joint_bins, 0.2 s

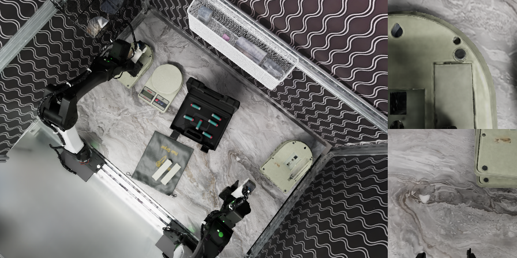R joints -3 68 46 -23 -2 -2, 344 -315 152, 71 0 -71, 1 -100 0, 30. L joints 10 117 81 -23 6 11, 490 383 50, 51 1 -86, -2 -100 -2, 0. Camera 309 -103 1096, 10 8 -99, 64 -77 0

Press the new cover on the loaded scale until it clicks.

128 128 128 128 128 128 79 129 99 90 160 124 179 0
